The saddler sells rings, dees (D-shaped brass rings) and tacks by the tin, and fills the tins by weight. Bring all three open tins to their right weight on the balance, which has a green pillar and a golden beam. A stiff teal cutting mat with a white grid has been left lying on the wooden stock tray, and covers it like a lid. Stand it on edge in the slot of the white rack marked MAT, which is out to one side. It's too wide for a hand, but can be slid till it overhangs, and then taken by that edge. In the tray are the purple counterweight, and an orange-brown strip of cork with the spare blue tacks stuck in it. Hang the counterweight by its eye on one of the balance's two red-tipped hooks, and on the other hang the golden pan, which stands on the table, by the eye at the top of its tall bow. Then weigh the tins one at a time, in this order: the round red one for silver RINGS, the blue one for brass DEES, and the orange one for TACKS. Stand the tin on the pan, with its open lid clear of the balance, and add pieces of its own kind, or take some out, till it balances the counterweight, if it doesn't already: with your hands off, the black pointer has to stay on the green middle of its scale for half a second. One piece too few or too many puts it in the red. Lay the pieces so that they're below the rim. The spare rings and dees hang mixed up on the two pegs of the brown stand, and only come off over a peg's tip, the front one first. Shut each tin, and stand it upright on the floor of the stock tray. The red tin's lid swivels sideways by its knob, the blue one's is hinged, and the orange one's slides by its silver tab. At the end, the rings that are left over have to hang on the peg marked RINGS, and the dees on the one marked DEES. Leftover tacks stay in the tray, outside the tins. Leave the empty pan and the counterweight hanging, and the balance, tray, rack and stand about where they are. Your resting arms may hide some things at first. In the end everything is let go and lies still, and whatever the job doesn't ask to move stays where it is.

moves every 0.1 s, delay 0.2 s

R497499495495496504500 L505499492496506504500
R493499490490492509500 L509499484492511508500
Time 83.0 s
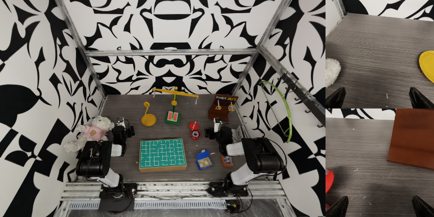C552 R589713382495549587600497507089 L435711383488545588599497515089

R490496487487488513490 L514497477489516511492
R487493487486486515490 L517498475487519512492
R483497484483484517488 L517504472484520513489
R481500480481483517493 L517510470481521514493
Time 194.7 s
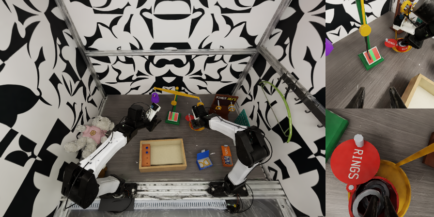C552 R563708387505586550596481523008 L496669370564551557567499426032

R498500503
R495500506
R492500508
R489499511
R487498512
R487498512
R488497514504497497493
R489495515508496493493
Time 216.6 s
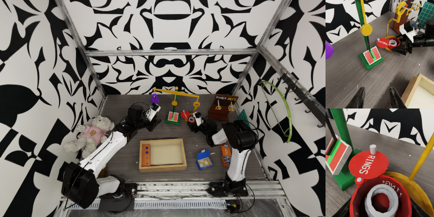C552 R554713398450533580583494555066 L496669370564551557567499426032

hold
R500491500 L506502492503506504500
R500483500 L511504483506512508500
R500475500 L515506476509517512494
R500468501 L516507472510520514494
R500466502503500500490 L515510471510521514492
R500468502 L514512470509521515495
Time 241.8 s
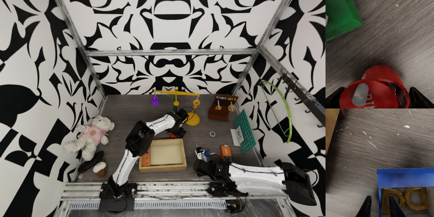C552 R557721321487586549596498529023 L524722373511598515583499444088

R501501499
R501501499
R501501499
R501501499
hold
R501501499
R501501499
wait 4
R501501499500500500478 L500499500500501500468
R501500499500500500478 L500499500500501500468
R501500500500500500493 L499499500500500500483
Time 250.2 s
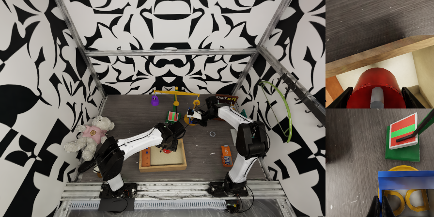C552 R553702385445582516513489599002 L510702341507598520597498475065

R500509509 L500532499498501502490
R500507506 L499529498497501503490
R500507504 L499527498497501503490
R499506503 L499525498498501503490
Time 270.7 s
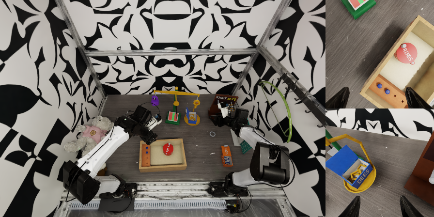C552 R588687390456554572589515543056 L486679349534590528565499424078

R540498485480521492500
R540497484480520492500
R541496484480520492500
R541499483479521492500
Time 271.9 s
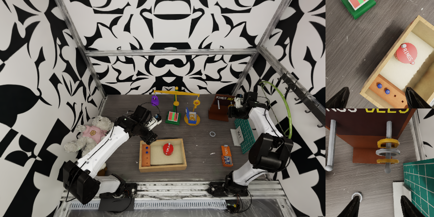C552 R618686389507589545599500486056 L486679349534590528565499424078

R505502502497502500500
R504500503
R504499504
R504499504
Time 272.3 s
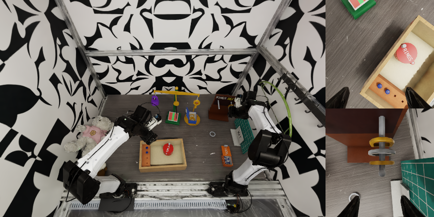C552 R619687390508590543599499484056 L486679349534590528565499424078

R504500502
R503499499
R502498498
R502497497
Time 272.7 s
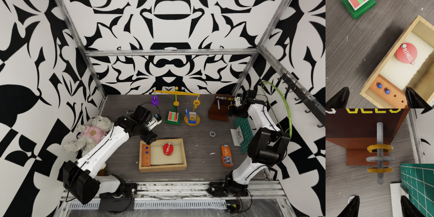C552 R620688392508590543599499484056 L486679349534590528565499424078

R502497497
R502498497
R501498497
R501499497
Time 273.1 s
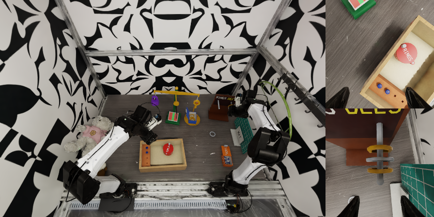C552 R620687392508590543599499483056 L486679349534590528565499424078

R500500498
hold
hold
hold
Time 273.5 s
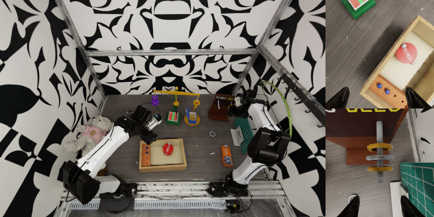C552 R620687392508590542599499483056 L486679349534590528565499424078

hold
R501504508
R502508515
R502508515
R503507516
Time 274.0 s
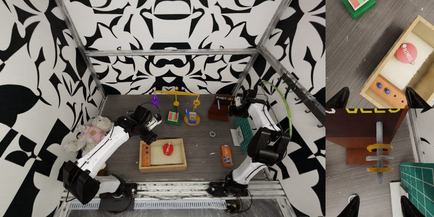C552 R620688393508591542599499483056 L486679349534590528565499424078

R502503516
R502500518
R501501513
R500502511
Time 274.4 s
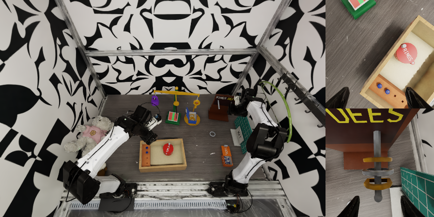C552 R622690397508591541598499483056 L486679349534590528565499424078

R499501511
R500500513
R499501511
R498502509
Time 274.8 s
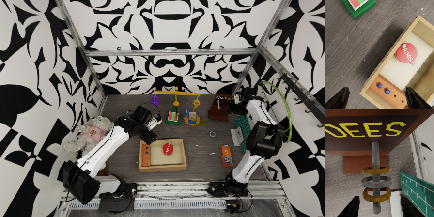C552 R622690400508591541598499482056 L486679349534590528565499424078

R498502508
R498502507
R498502504
R497502501
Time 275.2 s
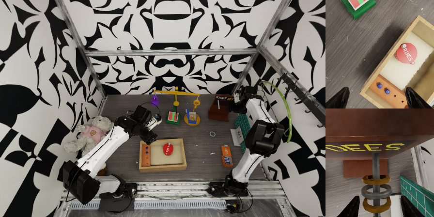C552 R623690403508590542598499483056 L486679349534590528565499424078

R497502501
R497502501
R497502501
R498502501
hold
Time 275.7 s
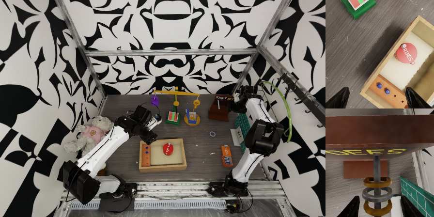C552 R622690403508590542599499483056 L486679349534590528565499424078

hold
R500500500500500500472
R500500500500500500472
R500500500500500500485
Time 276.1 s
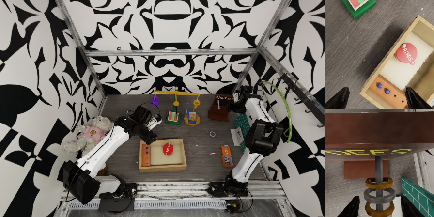C552 R622691403508590542599499483040 L486679349534590528565499424078

R500499500500500500493
R500499500500500500493
R500500500500500500493
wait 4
R500495499
R500491498
R500487496
R499486494
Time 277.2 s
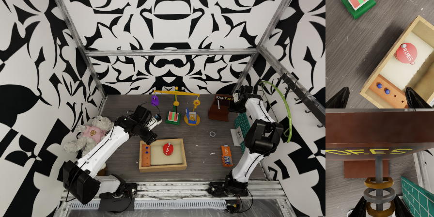C552 R622690403508591542599499483035 L486679349534590528565499424078

R499488490
R499488487
R499487481
R498487474
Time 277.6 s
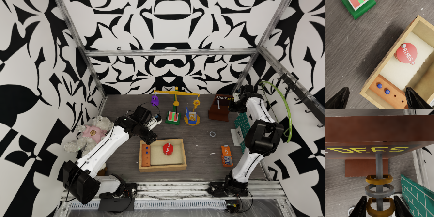C552 R622689402508591540599499483035 L486679349534590528565499424078

R491488469507495501490
R485489470513489504490
R479490477518484506490
R476489488522481507490
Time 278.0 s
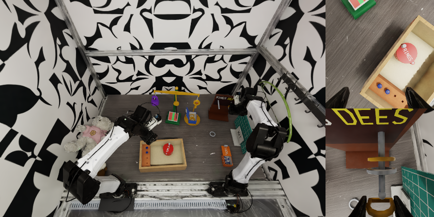C552 R618689391503591542599502487035 L486679349534590528565499424078

R472489499524479507490
R469489503525478507490
R468489505525478507490
R467488506526478507504
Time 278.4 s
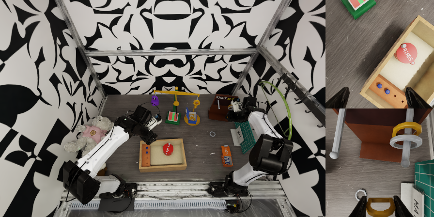C552 R609691387488583555599511505035 L486679349534590528565499424078

R467487507526477507490
R467487506526477507493
R466486506526477508493
R465485504527477508493
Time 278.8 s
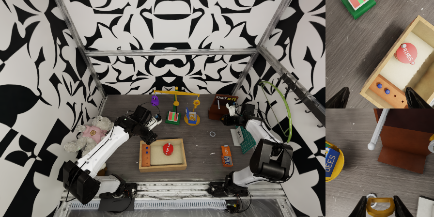C552 R601693387473573563596516523035 L486679349534590528565499424078

R464483503527476507490
R464483502527476507490
R464482502527476507490
R462486500526475507490
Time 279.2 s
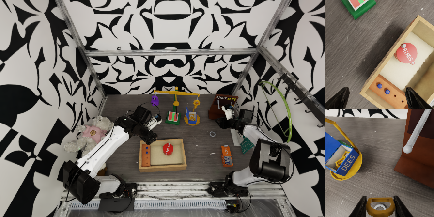C552 R592694387453555569587518545035 L486679349534590528565499424078

R461491498524474507490
R462492496524474507490
R463491496524475507504
R464490496524475507500
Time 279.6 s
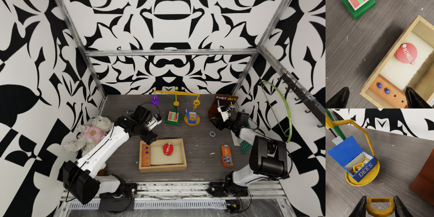C552 R583694388437541566576515563035 L486679349534590528565499424078

R465490497523475507490
R468490497522477506490
R473489497519481505490
R479486499515487503490
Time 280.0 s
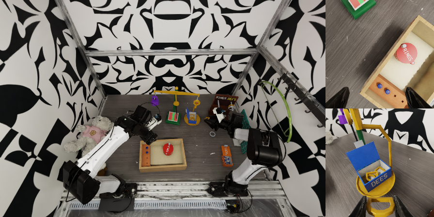C552 R573696389422526557561509579035 L486679349534590528565499424078

R483485501512491502490
R486487502509494501490
R488491502506496501504
R490494501504497501500
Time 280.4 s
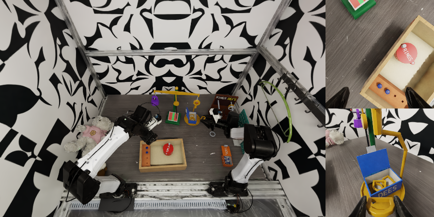C552 R567694390417519552553502585035 L486679349534590528565499424078

R491496502503498501490
R492496504503499501490
R494497503
R497496502
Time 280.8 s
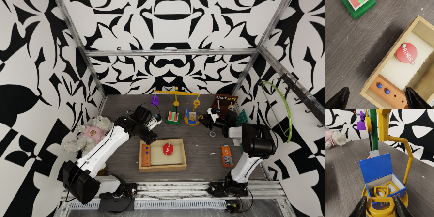C552 R564694391415518550551501586035 L486679349534590528565499424078

R499496501
R500496501
R500496500
R499496500
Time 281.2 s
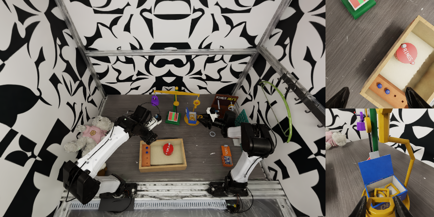C552 R563694391415518550551501586035 L486679349534590528565499424078

R499497500
R499498499
hold
R500500499500500500504
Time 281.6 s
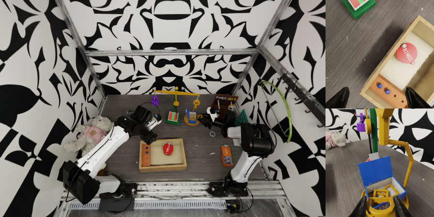C552 R563693392415517550551499586035 L486679349534590528565499424078

hold
R500500498500500500490
R493502502
R485503506
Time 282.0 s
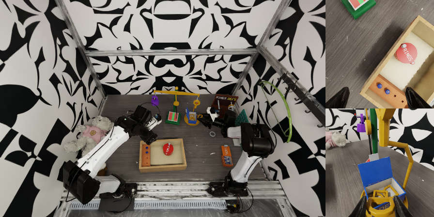C552 R563693392415516550551499586035 L486679349534590528565499424078

R480505510
R482506513
R490503513
R494502512502502500504
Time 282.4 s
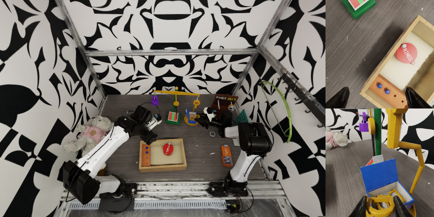C552 R557695392414517548549500587035 L486679349534590528565499424078

R495503511502502500490
R494504510502501500493
R496503508501501500493
R497503507502501500493
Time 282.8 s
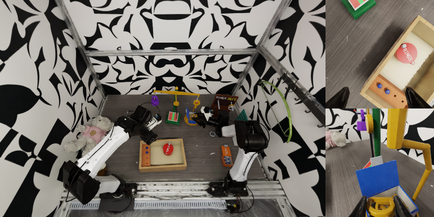C552 R554697395414517549549500587035 L486679349534590528565499424078

R498504506
R498505506
R499505505
R500504505
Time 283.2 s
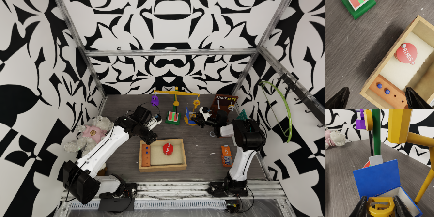C552 R553698396414516549549499587035 L486679349534590528565499424078

R501502505
R501500504
R501499504501500500514
R501499504501501500510
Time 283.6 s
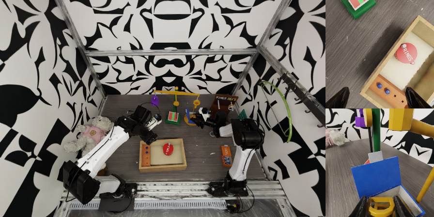C552 R553700396414516549550499587037 L486679349534590528565499424078

R501500503501501500506
R501501503
R501502502
R500501502
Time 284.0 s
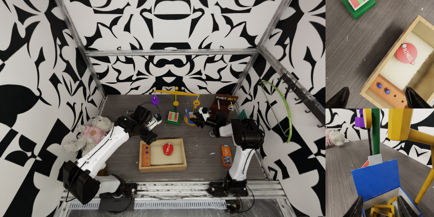C552 R553699396414515549550498587046 L486679349534590528565499424078

hold
hold
hold
hold
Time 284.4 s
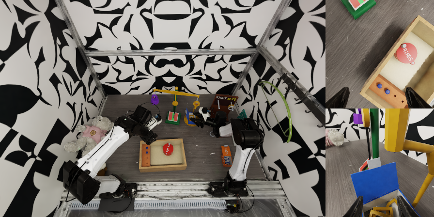C552 R553699397415515550550498586046 L486679349534590528565499424078

hold
hold
hold
hold
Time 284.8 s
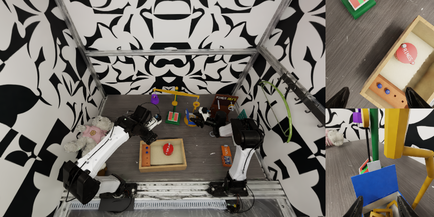C552 R553699397415515550550498586046 L486679349534590528565499424078

hold
R506494496
R512487493
R520479488
R526472482
R523476480498506499500
R515486479495512498500
R505498480492518497509
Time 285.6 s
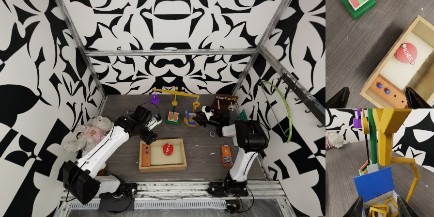C552 R560692395416515553553497585046 L486679349534590528565499424078

R502504485491522496509
R500506489491524496512
R503508491491527496507
R505510492492529497511
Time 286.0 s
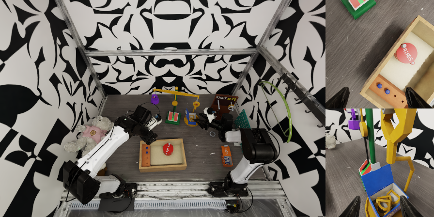C552 R559692389427521565566500575057 L486679349534590528565499424078

R507511492492530497508
R509511493493531497511
R511509494494531497508
R513510496494532497508
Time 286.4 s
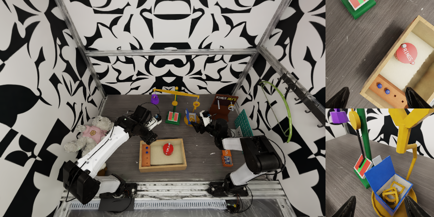C552 R556695385444529578582502557070 L486679349534590528565499424078

R514512497494532497500
R515514497494533497500
R516515496495533496500
R515517495495533496500
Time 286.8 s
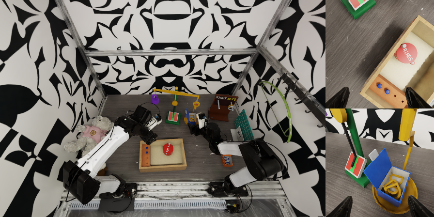C552 R553698383466535587593502536077 L486679349534590528565499424078

R515518496496533496500
R513516499497533496500
R513512500499531496500
R514509501500526497500
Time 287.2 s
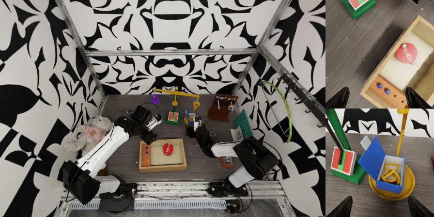C552 R552704381490541591599500511077 L486679349534590528565499424078

R516507502501519497500
R517506504501513498500
R513505505501508498500
R509503507501505499500
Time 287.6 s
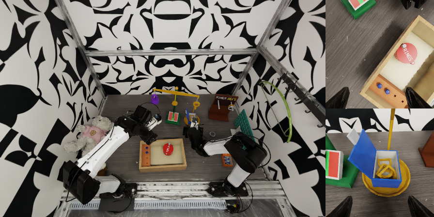C552 R553707382508541591600497492077 L486679349534590528565499424078

R507501509501504500500
R505498508502503500500
R506496506502503500500
R507496504502503500500
